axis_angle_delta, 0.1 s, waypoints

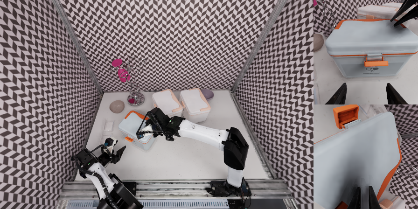R 293 141 171, 39 59 -71, 66 36 66, 10. L 202 297 130, 79 -52 -32, -55 -84 0, 60. Camera -109 62 878, 63 2 -78, 0 -100 -3

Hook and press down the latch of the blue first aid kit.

right position: 0.1 -0.4 -1.2; rotation: 0.11 0.81 -0.57 2.2; gripper: 1.0
left position: 0.0 -0.2 0.3; rotation: -0.90 -0.39 -0.17 1.2; gripper: 6.1
